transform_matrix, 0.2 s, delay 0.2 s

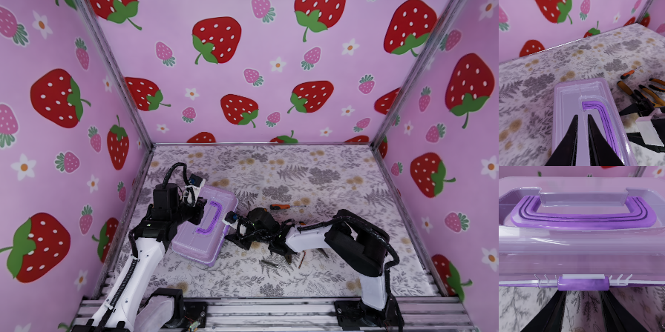R 253 140 56, 29 82 -50, 94 -33 0, 45. L 305 226 185, 71 -38 -59, -47 -88 0, 13. Camera -117 65 880, 64 0 -77, -1 -100 -1
right matrix: 0.164 0.944 0.286 0.253 0.473 -0.330 0.817 0.140 0.865 0.001 -0.501 0.056; gripper: 0.045
left matrix: 0.519 -0.472 0.713 0.305 -0.280 -0.882 -0.380 0.226 0.808 -0.002 -0.589 0.185; gripper: 0.013

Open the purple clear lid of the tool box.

right matrix: 0.276 0.846 0.456 0.325 0.430 -0.533 0.729 0.141 0.859 -0.005 -0.511 0.055; gripper: 0.032
left matrix: 0.519 -0.472 0.712 0.305 -0.280 -0.882 -0.380 0.226 0.807 -0.002 -0.590 0.185
